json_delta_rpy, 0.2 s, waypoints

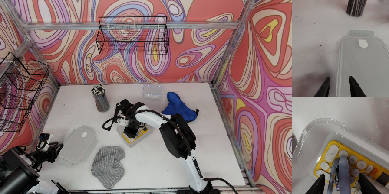R 328 14 47, 6 18 -98, 93 -37 -1, 51. L 255 401 55, 79 -34 -51, -35 -93 8, 30. Camera -120 -67 905, 63 0 -77, -2 -100 -1

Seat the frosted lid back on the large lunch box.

{"right": {"position": {"x": -2.8, "y": -4.7, "z": 12.1}, "rotation": {"roll": -0.5, "pitch": 0.5, "yaw": 0.0}}, "left": {"position": {"x": 5.0, "y": 2.6, "z": 0.7}, "rotation": {"roll": -3.5, "pitch": -1.6, "yaw": -2.5}, "grip": 0.32}}
